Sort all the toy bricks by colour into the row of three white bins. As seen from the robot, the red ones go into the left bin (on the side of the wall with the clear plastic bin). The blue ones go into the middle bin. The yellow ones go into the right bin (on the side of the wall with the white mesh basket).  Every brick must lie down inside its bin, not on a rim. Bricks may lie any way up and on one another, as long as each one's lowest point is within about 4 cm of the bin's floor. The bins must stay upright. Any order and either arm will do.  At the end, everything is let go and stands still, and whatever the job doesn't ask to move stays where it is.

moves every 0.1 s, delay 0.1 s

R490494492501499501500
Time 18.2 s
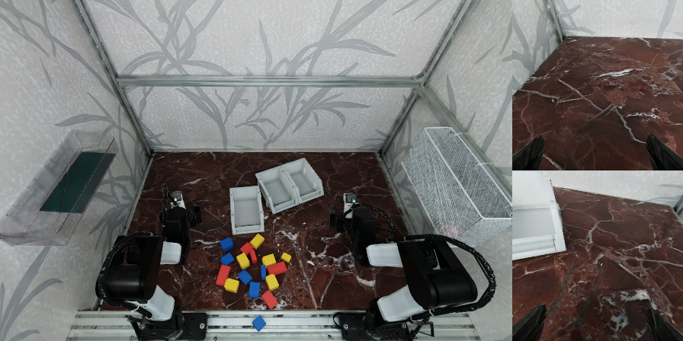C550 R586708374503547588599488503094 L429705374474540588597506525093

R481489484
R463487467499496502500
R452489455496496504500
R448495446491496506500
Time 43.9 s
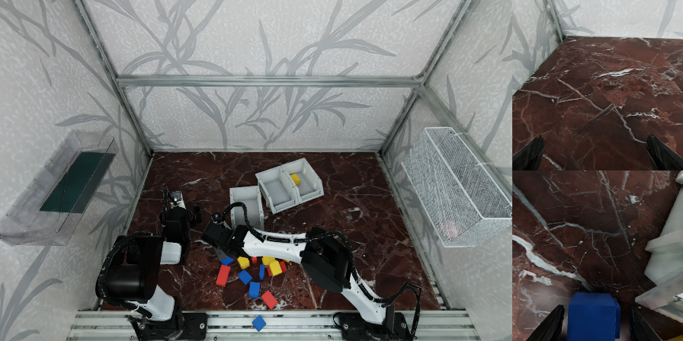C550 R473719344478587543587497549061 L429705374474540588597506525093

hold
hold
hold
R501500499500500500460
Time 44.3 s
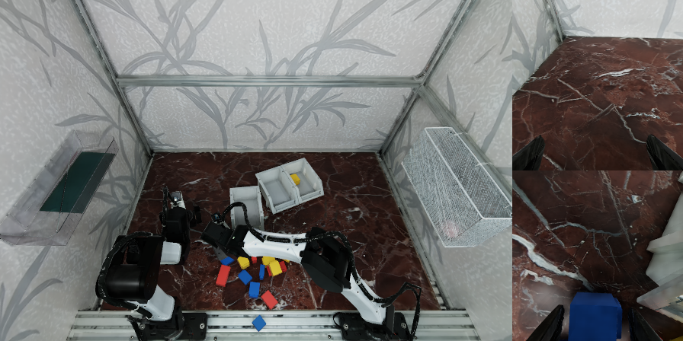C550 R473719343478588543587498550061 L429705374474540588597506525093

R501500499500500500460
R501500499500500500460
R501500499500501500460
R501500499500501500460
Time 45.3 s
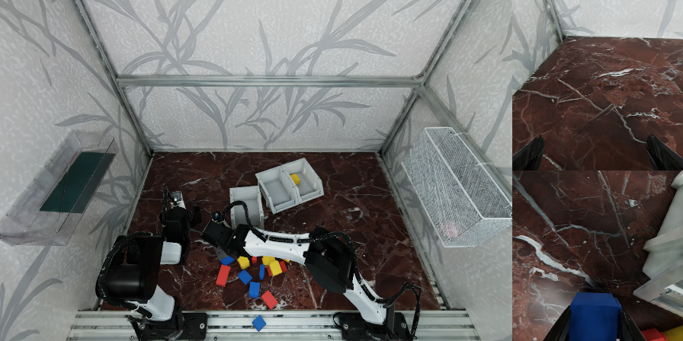C550 R473713343475586544587500549042 L429705374474540588597506525093

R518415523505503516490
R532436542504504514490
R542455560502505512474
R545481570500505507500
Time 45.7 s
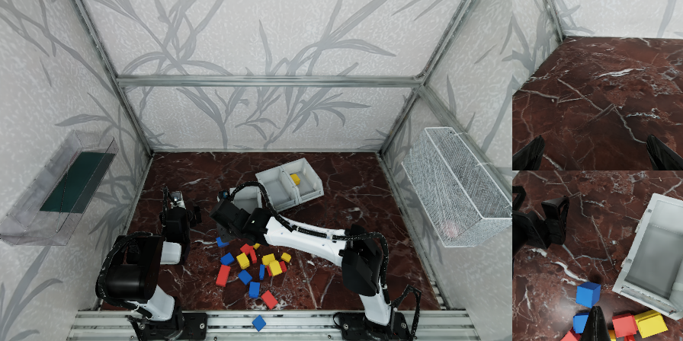C550 R478688351463579549588512546000 L429705374474540588597506525093

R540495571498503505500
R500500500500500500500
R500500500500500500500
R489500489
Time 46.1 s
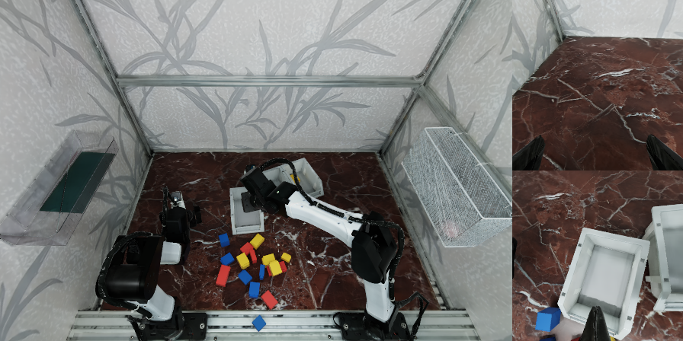C550 R492686369466578552592515537000 L429705374474540588597506525093

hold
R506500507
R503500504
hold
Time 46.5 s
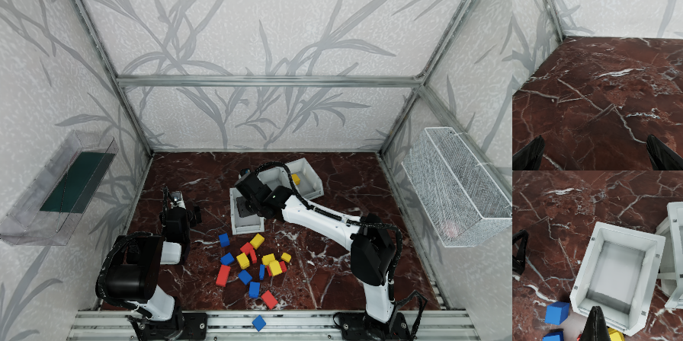C550 R490686367465578551591515539000 L429705374474540588597506525093

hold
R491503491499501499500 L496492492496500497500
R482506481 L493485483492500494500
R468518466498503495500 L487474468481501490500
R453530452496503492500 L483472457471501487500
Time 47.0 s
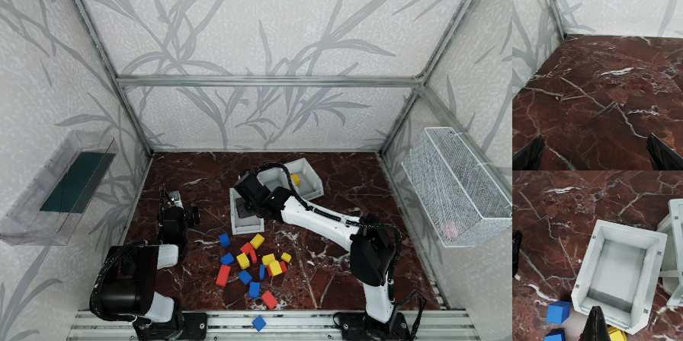C550 R489687364466579551591515538000 L427701371475543587597504526093

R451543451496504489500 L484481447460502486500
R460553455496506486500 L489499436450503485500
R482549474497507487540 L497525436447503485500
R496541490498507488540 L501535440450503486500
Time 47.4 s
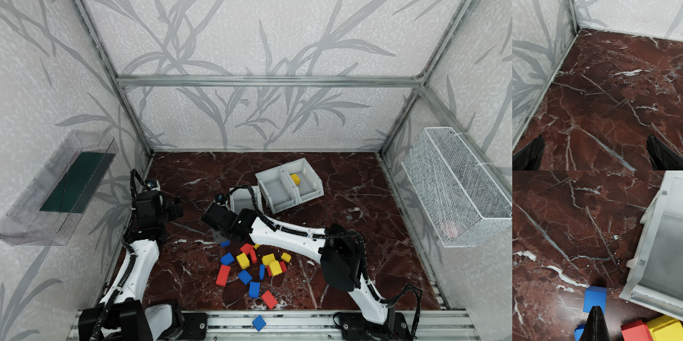C550 R470703346474585546592507540014 L418685361478567571596501529093

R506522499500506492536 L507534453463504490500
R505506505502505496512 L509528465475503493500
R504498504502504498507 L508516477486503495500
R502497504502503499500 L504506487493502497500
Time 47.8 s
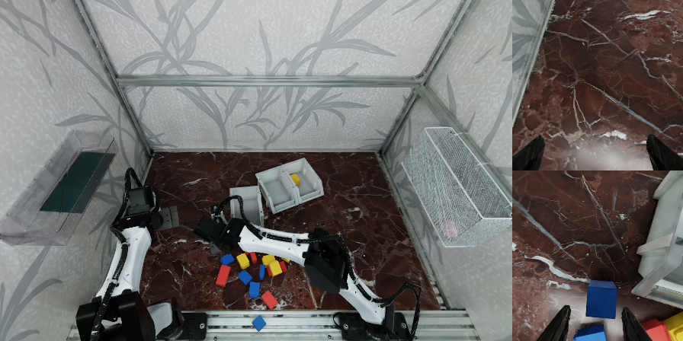C550 R470709345480587545593502537050 L419693351485585550596501527093

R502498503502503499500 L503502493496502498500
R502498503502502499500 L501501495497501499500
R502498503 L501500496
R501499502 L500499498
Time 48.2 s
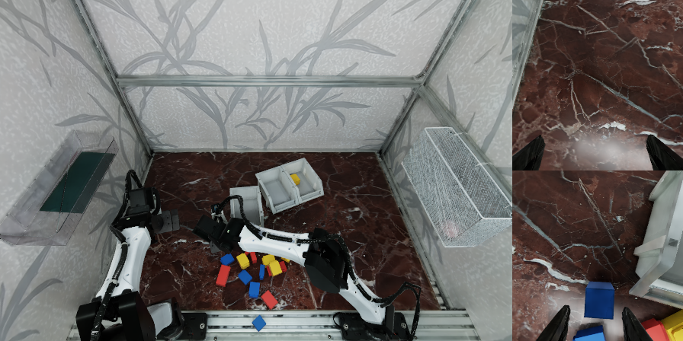C550 R471709345481586547593502536050 L419693350487587548597501525093

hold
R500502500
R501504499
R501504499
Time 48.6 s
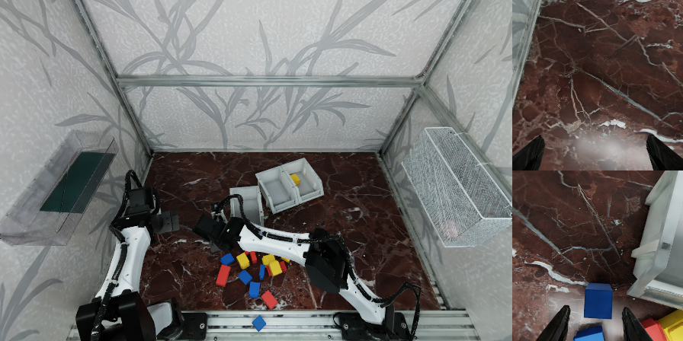C550 R471707346481586548594501535050 L419693349487587547597501525093

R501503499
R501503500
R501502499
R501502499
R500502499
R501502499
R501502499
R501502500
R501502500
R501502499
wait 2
